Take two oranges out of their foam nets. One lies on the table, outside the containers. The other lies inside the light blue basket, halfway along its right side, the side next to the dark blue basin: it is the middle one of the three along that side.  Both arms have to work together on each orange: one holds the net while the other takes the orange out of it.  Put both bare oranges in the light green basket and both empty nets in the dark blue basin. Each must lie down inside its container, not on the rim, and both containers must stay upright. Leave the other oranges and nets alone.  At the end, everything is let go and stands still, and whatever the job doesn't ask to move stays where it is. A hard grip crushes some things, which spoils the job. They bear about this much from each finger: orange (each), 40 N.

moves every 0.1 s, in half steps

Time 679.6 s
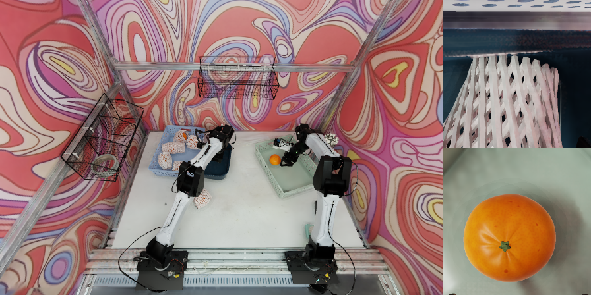C551 R588708403471594515551502586081 L491713418478590539517464592080

L500492500
L500492500
L502494500
hold
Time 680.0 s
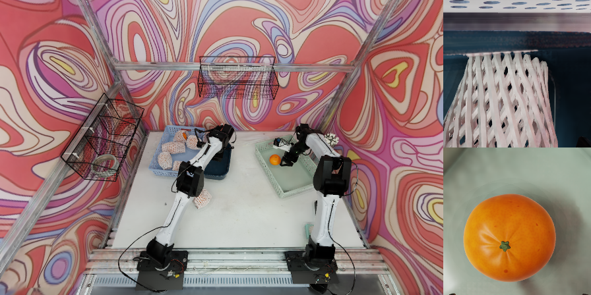C551 R588708403471594515551502586081 L491711418479589540517463592080

L500504498
L500504500
L500504500
L500504498
L500506498
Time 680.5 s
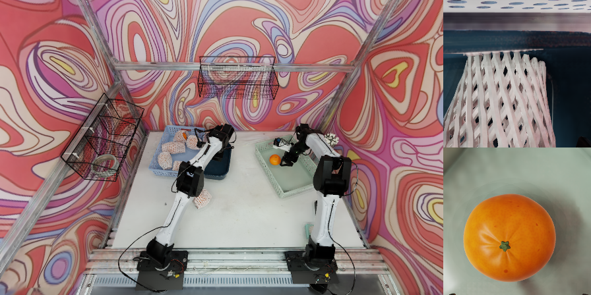C551 R588708403471594515551502586081 L491711418479589540517463591080

L500508498
L498508498
R498496498 L498500498
R497492495 L498494498502500500500
R493476493502502502500 L504460503509502497500
R492460490506502503500 L505430507515504497500
R487430494511502504500 L506382511527516497500
R480398498520502504500 L505354505533528498500
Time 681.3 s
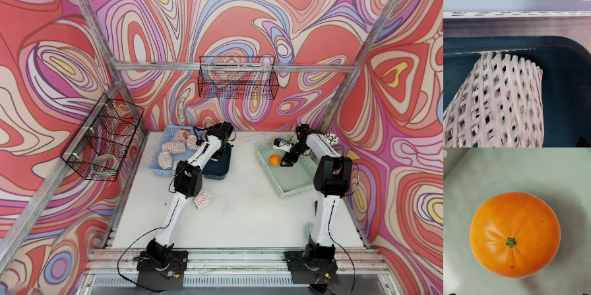C551 R588708402470594515552503585081 L491705418480588542517461590080

R471372505529502507500 L491360480531550508500
R460364507534502512500 L484372467530566516500
R448376493535504519510 L464410441524582527500
R443394479533504522510 L454436429520592534500
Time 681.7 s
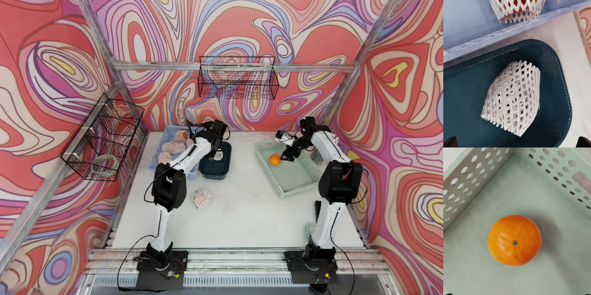C551 R584690401467590529555493584088 L485686404490583555548455576080

R436416458530506528505 L436458425521594542500
R432422451531508530500 L429464432526592545500
R430430439529508532500 L429474441534592551495
R430428439531508532500 L433484445537592553495
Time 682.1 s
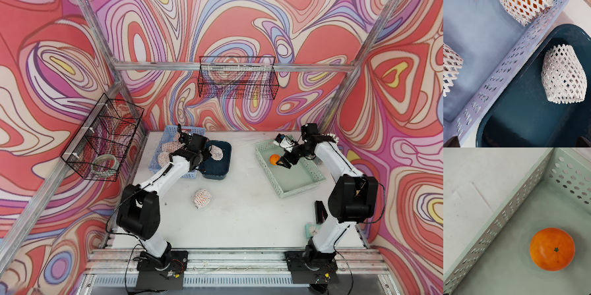C551 R575683388457582537559494580090 L471684387499579562582466545077

R430428439528506534500 L432494449541588554489
R430430437526504535500 L429498453543584555489
R430432437524502537500 L431504465544572551489
R432434435522502538500 L437506476544562547489
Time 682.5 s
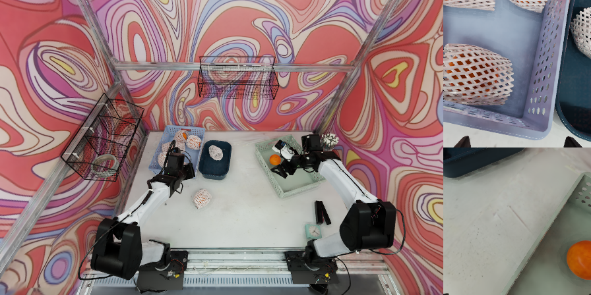C551 R566678376448573544562497579090 L457688375504572569597482513063

R435434433520500538500 L454524498540548538489
R435434433520500536500 L464540510535536531489
R440438436519498532500 L477550524527524521489
R446446441519498528500 L484554534520516516489
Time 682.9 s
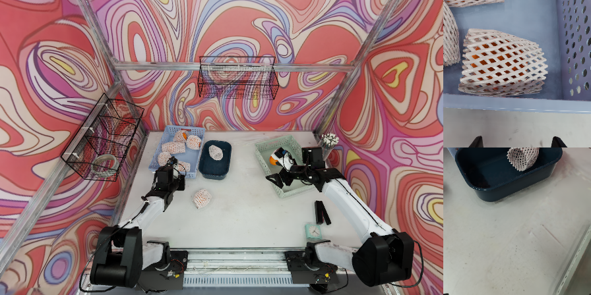C551 R556672361437561548562503579090 L448700370505566575600497496044

R460458454516496521500 L493542541511510508489
R468472462514494513500 L496530544507504505489
R481476482513496508500 L500512547508502501489
R487478496511498506500 L501500551508502501489
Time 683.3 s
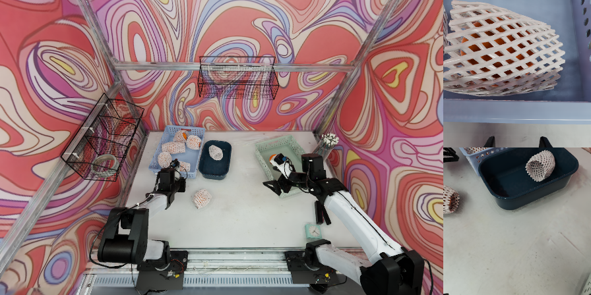C551 R552670354432556547560505580090 L447709373505569572600499494027

R493478505511500504500 L502486555510502500489
R493476507511498504500 L502480557512502500489
R493478507512498502500 L503484553510502500489
R493478505512498502500 L503490551510502502491
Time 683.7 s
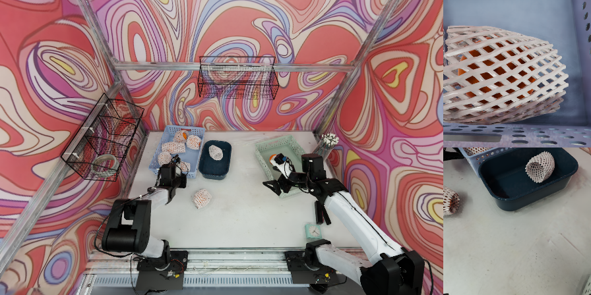C551 R552670354432556548560505580090 L447709378505569572600499494010

R495480505512498502500 L503490549510502502493
R497484504508500501500 L503482551512502500500
R499490504 L503476551514502501500
L503474549514502501500
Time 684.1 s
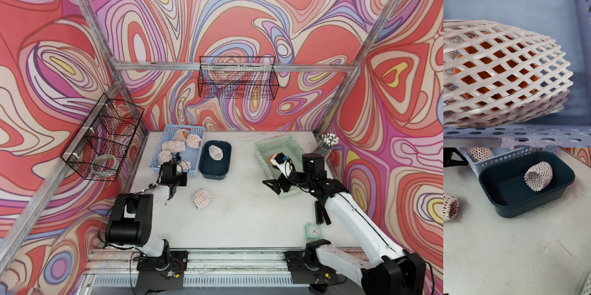C551 R551667354431553550559502580090 L447710380505571571600499494001

L503476541514502501500
L501476537514502501500
L502478533514502501500
L502478533514502501500
L502478533514502501500
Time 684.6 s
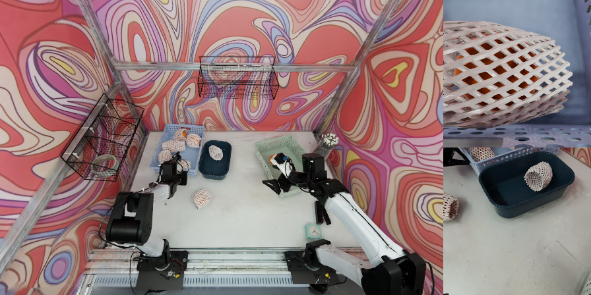C551 R551667354431553550559502580090 L447710381505571571600499494001

L502478533514502501500
L503478531514502501500
L502478525514502501500
L501480518512502500500
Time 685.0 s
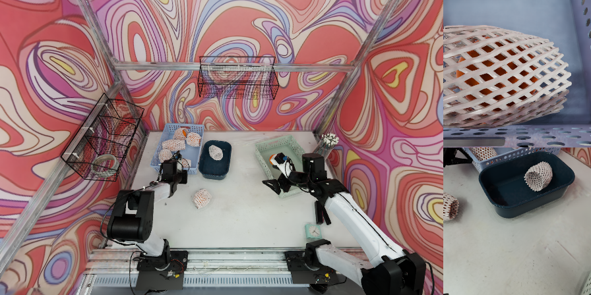C551 R551667354431553550559502580090 L447709384505569573600500493001

L501484514510500500500
L500488510506500499500
L499494506
hold
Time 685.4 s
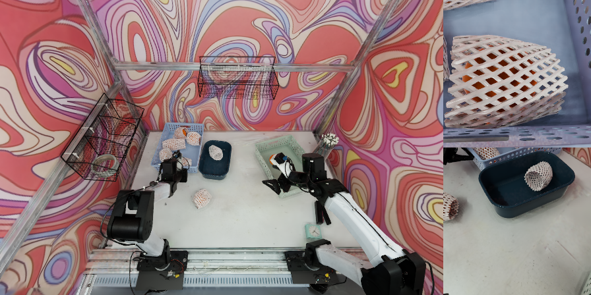C551 R551667355431553550559502580090 L448707385505566575600500493001

hold
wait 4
L499510486494500501500
L499516473487500502500
L502522443479506504500
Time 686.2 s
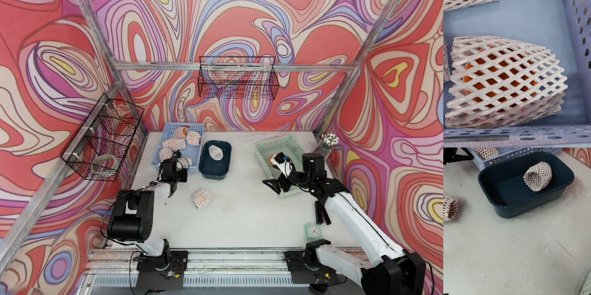C551 R551667355431553550560502580090 L448707385506566575600500493001

L505526416468512506500
L514518379453524512540
L523518350440534516540
L533502341429548522540
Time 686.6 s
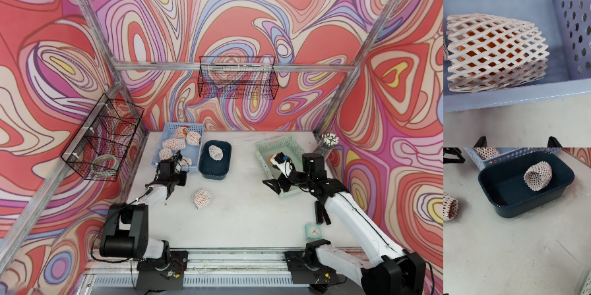C551 R551667355431553550560502580090 L449703376509574567598504483045

L540480349422556525540
L548466360424562527537
L552466357424564529518
L560488346423564531500
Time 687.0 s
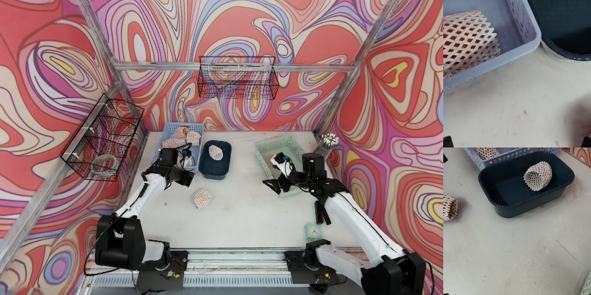C551 R551667355431553550560502580090 L458689367515587548589510455087

L565502343423564531500
L564520351428560530500
L555524362434552529500
L542520394451538524500
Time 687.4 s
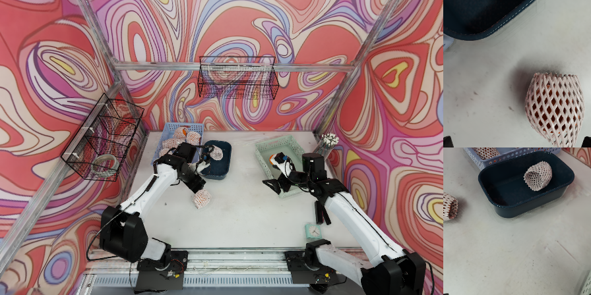C551 R551667355431553550560502580090 L473686355517596523569505428087

L533516421464528518500
L509516439473516515500
L491518448477508514500
L481518450479504515500
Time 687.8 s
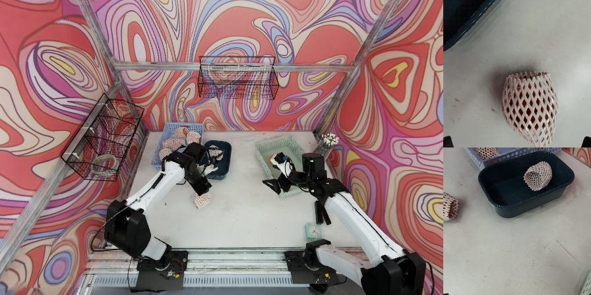C551 R551667355431553550560502580090 L478686352517597517562503422087

L478518451479502513500
L478518453479502513500
L478518455479502513500
L481516458482502511500
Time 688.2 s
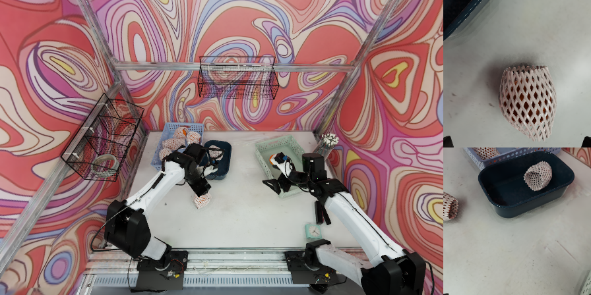C551 R551667355431553550560502580090 L477686351515598515562502422087

L484514465484500509500
L489512474489500506500
L491510480491500504500
L496508489495500503500
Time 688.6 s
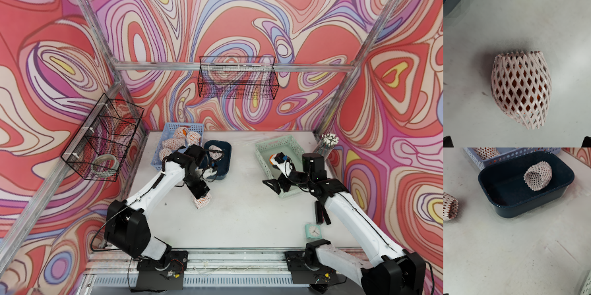C551 R551667355431553550560502580090 L475687347512599509562500421087

L499506494
hold
hold
L501498504
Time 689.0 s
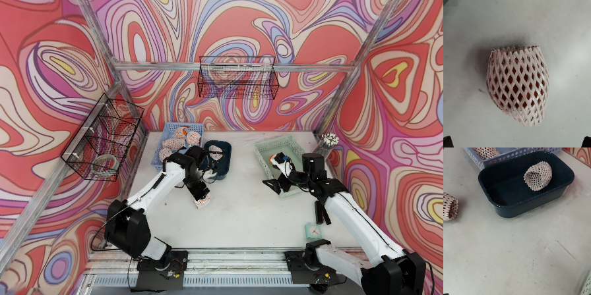C551 R551667355431553550560502580090 L475688346511599508561500421087

L501498504
L501498504
L501498504
L501498504
L501498504
L501498504
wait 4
L504508503
L506518503
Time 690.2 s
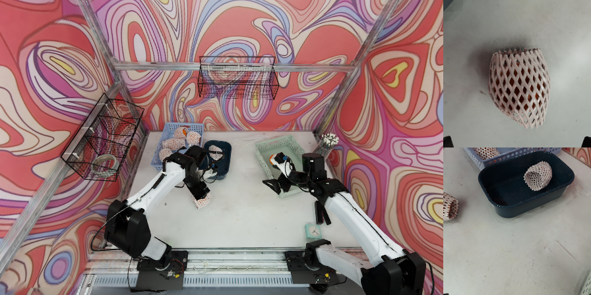C551 R551667355431553550560502580090 L475688347511599509561500421087

L511540506500498500500
L515562505
L521580510498496500500
L524584514
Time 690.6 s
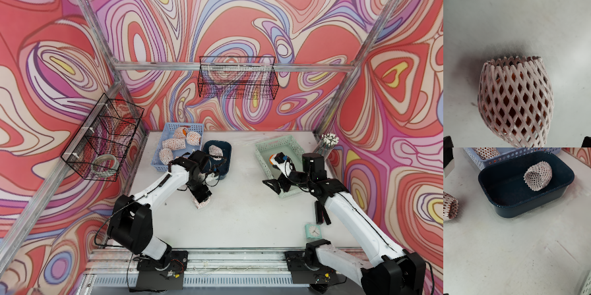C551 R551667355431553550560502580090 L477698346510599507562499421087

L523578518
L521572520505496497500
L517560519507496497500
L513552517505498497500
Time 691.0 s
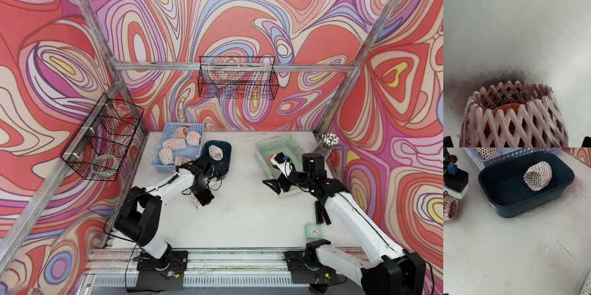C551 R551667355431553550560502580090 L479709348510599507563499422087

L512538512
L510528510
L507518505
L504512501
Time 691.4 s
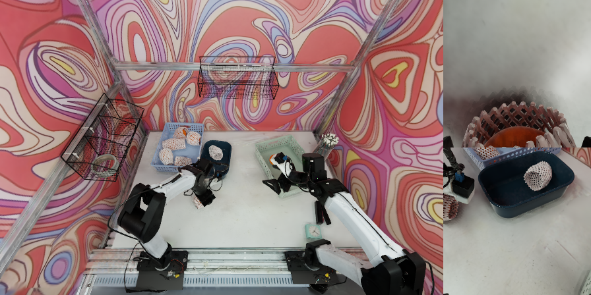C551 R551667355431553550560502580090 L480713350511599509563500422087

L503508496
L501508494
L501508492
L499508492
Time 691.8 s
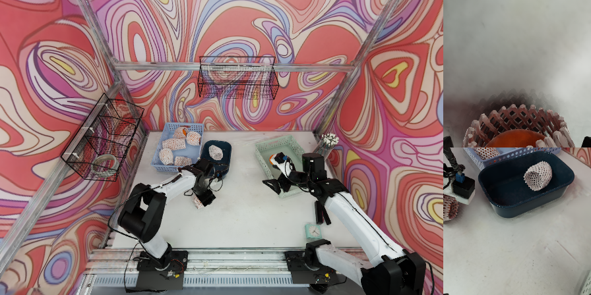C551 R551667355431553550560502580090 L480713350511599509563500422087

L501504494498500502495
L500502498500500500495
L500500500500500500489
L500500500500500500489
